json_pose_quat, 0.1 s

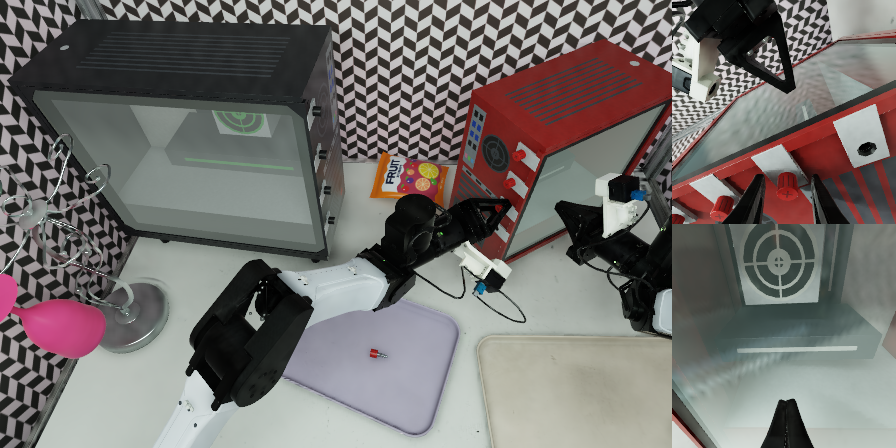R 489 -322 152, 86 51 -11, 51 -86 -2, 0. L 471 -204 174, 50 -87 -1, 40 24 -89, 35. Camera 2 -2 725, 62 9 -78, 5 -100 -8
{"right": {"position": [0.489, -0.322, 0.152], "rotation": [0.183, -0.720, -0.190, -0.642], "gripper": 0.000}, "left": {"position": [0.471, -0.204, 0.174], "rotation": [0.338, -0.014, 0.710, -0.617], "gripper": 0.035}}

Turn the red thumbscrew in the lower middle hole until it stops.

{"right": {"position": [0.489, -0.321, 0.152], "rotation": [0.182, -0.720, -0.189, -0.643]}, "left": {"position": [0.470, -0.205, 0.175], "rotation": [0.339, -0.014, 0.706, -0.621], "gripper": 0.036}}
